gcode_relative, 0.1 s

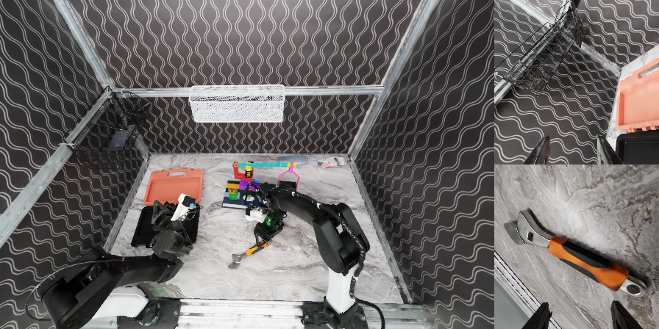R 231 -78 67, -33 28 -90, 65 -62 -43, 54. L 295 285 220, 81 59 8, 38 -42 -83, 43. Camera -82 -44 870, 66 4 -75, 3 -100 -3

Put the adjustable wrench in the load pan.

T1 G91 G1 X1.4 Y-0.8 Z0.1 A2.1 B-1.1 C3.2 S54.3
